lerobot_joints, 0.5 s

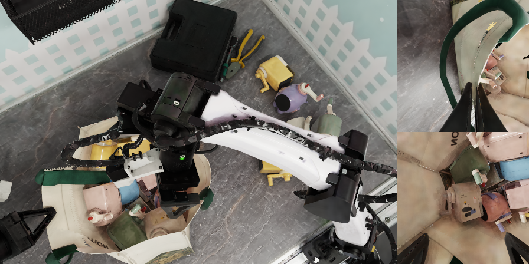R joints 34 122 125 -93 -28 -35, 280 -9 206, -29 40 -87, 87 -27 -41, 94. L joints 5 100 81 -59 52 8, 367 210 187, 21 -76 -62, -22 -65 73, 4. Camera 160 1 820, 29 -18 -94, -53 -85 0
{"right_j1.pos": 34.4, "right_j2.pos": 122.1, "right_j3.pos": 125.2, "right_j4.pos": -93.2, "right_j5.pos": -28.3, "right_j6.pos": -34.8, "right_grip.pos": 99, "left_j1.pos": 4.9, "left_j2.pos": 100.4, "left_j3.pos": 81.0, "left_j4.pos": -58.6, "left_j5.pos": 52.0, "left_j6.pos": 7.8, "left_grip.pos": 4}

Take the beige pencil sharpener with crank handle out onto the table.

{"right_j1.pos": 34.3, "right_j2.pos": 127.3, "right_j3.pos": 123.4, "right_j4.pos": -88.7, "right_j5.pos": -38.0, "right_j6.pos": -38.8, "right_grip.pos": 100, "left_j1.pos": 4.9, "left_j2.pos": 100.4, "left_j3.pos": 81.0, "left_j4.pos": -58.6, "left_j5.pos": 52.0, "left_j6.pos": 7.8, "left_grip.pos": 0}
